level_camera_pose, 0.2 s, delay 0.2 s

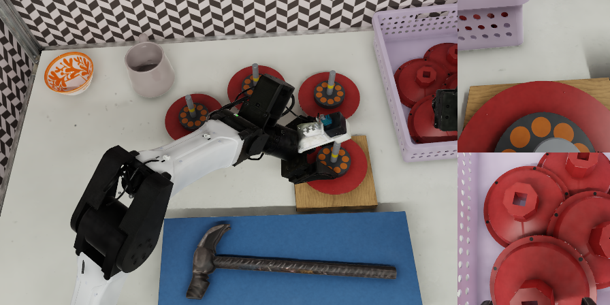R 339 737 469, 2 74 67, 100 0 -3, 54. L 114 787 392, 81 59 -4, -4 -2 -100, 64. Camera 847, -8 88 47, 100 10 0
R585684367502574567600500497054 L528697348581559496496498400064

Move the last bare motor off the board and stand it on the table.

R585666366501573569600501498054 L527685349585553501498504400023
